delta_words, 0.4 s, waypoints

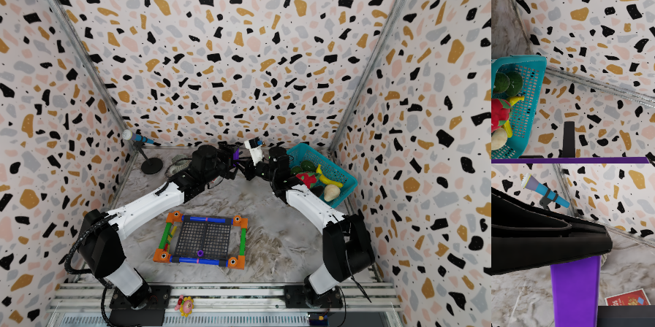R -24 604 521, -82 20 53, 57 31 76, 17. L -28 585 530, 58 30 76, 1 -93 36, 83. Camera 889, 1 76 64, 100 -1 0

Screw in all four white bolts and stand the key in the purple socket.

R near 1 open 15 L left 1 down 1 near 1 tipaway 0 close 11
